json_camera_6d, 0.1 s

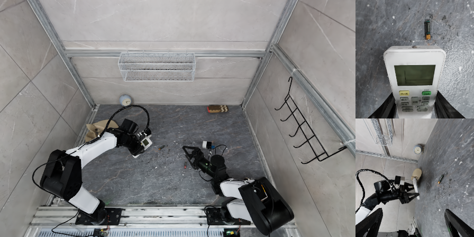R 46 176 826, -75 -43 50, 20 58 79, 96. L -215 167 906, 26 40 88, 61 63 -47, 53. Camera 893, 1 -64 -77
{"right": {"position": [0.046, 0.176, 0.826], "rotation": [0.630, -0.693, 0.350, 0.196, 0.579, 0.792], "gripper": 0.096}, "left": {"position": [-0.215, 0.167, 0.906], "rotation": [0.745, -0.662, 0.082, 0.614, 0.632, -0.473], "gripper": 0.053}}

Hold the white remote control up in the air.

{"right": {"position": [0.017, 0.168, 0.804], "rotation": [0.570, -0.626, 0.532, 0.005, 0.650, 0.760], "gripper": 0.096}, "left": {"position": [-0.175, 0.131, 0.892], "rotation": [0.796, -0.533, -0.289, 0.412, 0.825, -0.386], "gripper": 0.043}}
